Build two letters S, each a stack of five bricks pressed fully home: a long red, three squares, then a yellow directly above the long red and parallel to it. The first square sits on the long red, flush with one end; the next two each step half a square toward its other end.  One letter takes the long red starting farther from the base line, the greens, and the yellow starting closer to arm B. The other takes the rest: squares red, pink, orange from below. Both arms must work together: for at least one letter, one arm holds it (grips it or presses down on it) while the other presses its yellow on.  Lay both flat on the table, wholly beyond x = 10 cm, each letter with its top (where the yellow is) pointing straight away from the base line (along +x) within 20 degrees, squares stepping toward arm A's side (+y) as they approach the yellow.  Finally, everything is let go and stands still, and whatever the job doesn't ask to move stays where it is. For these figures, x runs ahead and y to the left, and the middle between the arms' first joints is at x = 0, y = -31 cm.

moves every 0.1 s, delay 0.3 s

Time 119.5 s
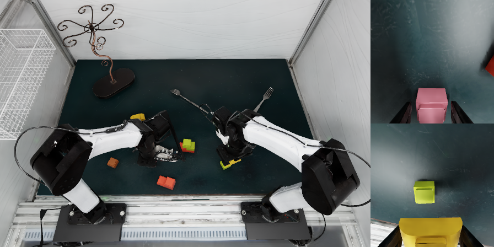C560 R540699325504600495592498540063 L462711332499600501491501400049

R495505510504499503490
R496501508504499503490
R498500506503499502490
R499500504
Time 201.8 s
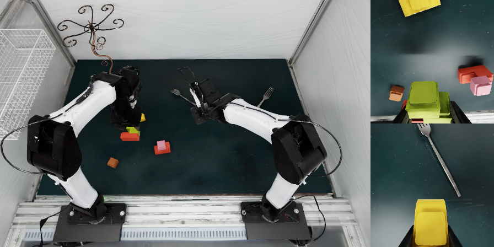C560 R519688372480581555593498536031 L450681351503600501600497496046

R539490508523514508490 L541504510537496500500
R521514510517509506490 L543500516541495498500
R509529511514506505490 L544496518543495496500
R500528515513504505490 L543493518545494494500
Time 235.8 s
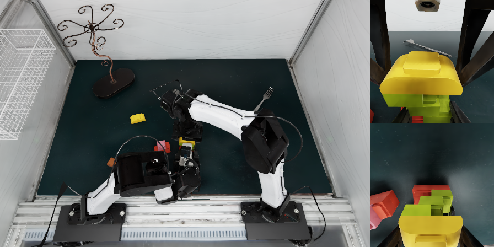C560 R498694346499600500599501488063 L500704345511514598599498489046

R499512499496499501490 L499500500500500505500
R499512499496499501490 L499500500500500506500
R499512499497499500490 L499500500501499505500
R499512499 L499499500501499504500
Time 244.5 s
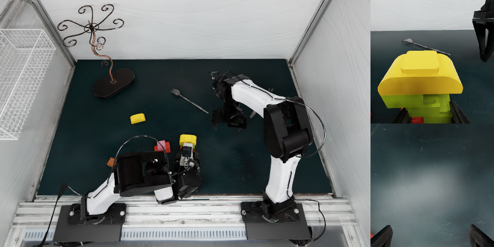C560 R539702361505599491599494486087 L501705345512514598599499488046

R495483510508499505500
R495483510508499505500
R495483509507499505500
R496485506506499504500
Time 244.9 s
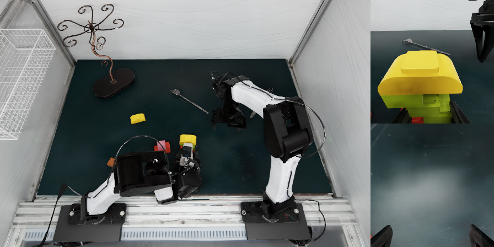C560 R539702362504600493599495487087 L501705345512514598599499488046

R497490503503500503500
R499496502
hold
hold
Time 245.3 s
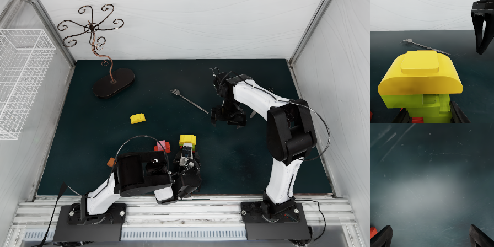C560 R538698364502600499599498488087 L501705345512514598599499488046

hold
hold
hold
hold
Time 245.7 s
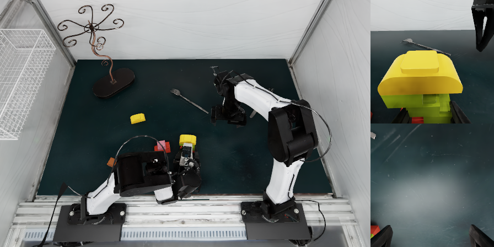C560 R538697364501600499599499487087 L501705345512514598599499488046

L500488500
L500477500
L500453501
L501431501
L500423501499499498500
R500502499 L496428501497499501500
R500502499 L485456502488499503500
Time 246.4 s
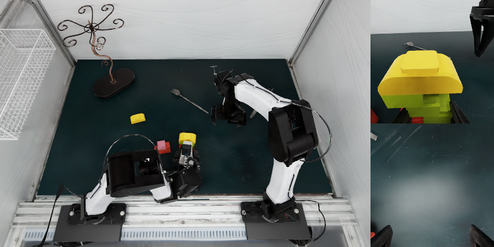C560 R538697364501600499599499487087 L501690345512514598599496488046

R500502499 L475478504479499504500
R500502499 L463499504469499503500
R500502499 L456512503463499503500
L452519499458500502500
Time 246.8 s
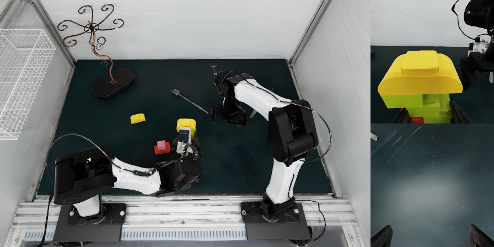C560 R538697364501600499599499487087 L498673346511519598599493490046

L451522495456500502500
L453519492455501501500
L455515490455502500500
L457511488456502499500
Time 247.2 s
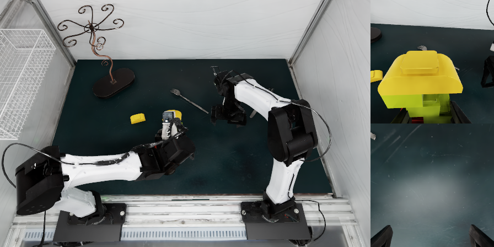C560 R538697364501600499599499487087 L483674351507551586600492496046

L458509486456503498500
L460506484456505498500
L461506484456506499500
L462508483456508500500
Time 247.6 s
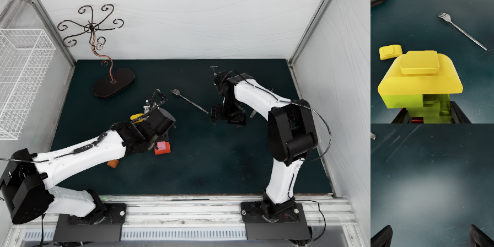C560 R538697364501600499599499487087 L467678354504581559600492505046

L463508480456509500500
L465508479458509499500
L467508479460508499500
L478523478470507498500
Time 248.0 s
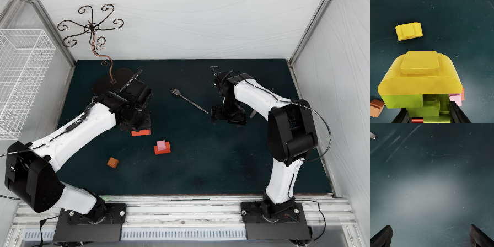C560 R538697364501600499599499487087 L453680356503597522599494509046

L488538478478506498500
L497543479487505498500
L502545487492504498500
L505534496497502497500
